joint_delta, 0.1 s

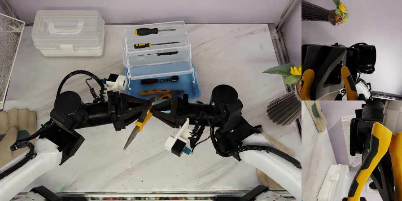R joints 29 75 36 28 -52 -93, 241 -9 244, 13 99 -11, 12 9 99, 12. L joints -31 72 35 38 49 -99, 238 14 285, 17 -99 2, 15 5 99, 13. Camera 1 4 855, 41 0 -91, 0 -100 0

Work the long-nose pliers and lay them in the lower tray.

R502501494520507518488 L500500494515500503519
